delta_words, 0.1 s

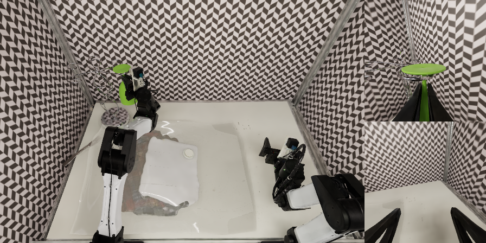R 390 729 476, 18 5 98, 98 7 -19, 96. L -245 587 716, -67 -25 69, 69 11 71, 9. Camera 878, 0 78 63, 100 0 0

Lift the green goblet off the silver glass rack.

L right 11 up 8 near 8 cw 1 close 9
